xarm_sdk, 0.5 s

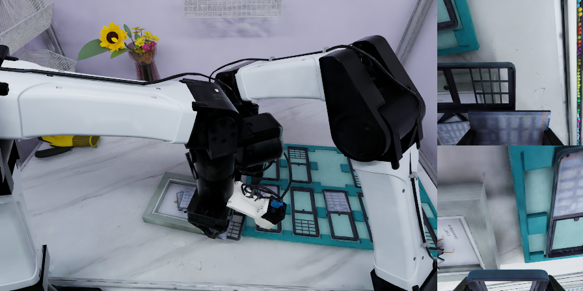R 233 -48 67, -33 3 -94, -23 -97 5, 53. L 132 -5 106, -1 1 -100, -97 25 1, 51. Camera -148 -32 558, 73 5 -68, 5 -100 -2
right.set_servo_cartesian([232.5, -47.8, 67.4, 177.0, 19.3, -14.3])
right.set_gripper_position(478)
left.set_servo_cartesian([132.3, -5.4, 106.0, 179.6, 0.4, -104.5])
left.set_gripper_position(456)

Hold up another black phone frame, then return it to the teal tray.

right.set_servo_cartesian([223.8, -36.2, 80.3, 179.4, 18.8, -14.4])
right.set_gripper_position(358)
left.set_servo_cartesian([132.2, -5.1, 106.0, 179.6, 0.4, -104.5])
left.set_gripper_position(420)
